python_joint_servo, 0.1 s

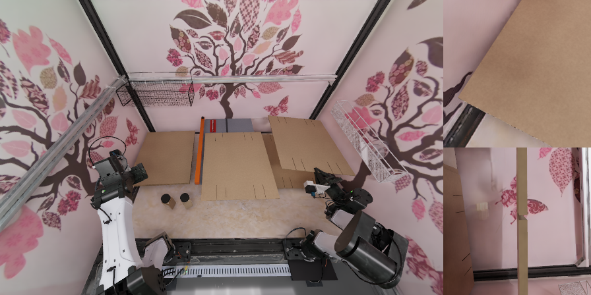R joints -45 72 12 59 -61 -86, 293 -391 194, 96 27 -1, 3 -8 100, 4. L joints 30 58 57 -40 2 1, 268 455 247, 67 35 -66, 46 -89 0, 75. Camera -58 63 800, 64 0 -77, -2 -100 -1
right.servo_j([-0.782, 1.259, 0.206, 1.034, -1.069, -1.498])
right.gripper.move(0.004)
left.servo_j([0.529, 1.016, 0.993, -0.703, 0.029, 0.026])
left.gripper.move(0.075)

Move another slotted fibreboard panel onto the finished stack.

right.servo_j([-0.798, 1.454, 0.199, 1.272, -1.135, -1.644])
right.gripper.move(0.000)
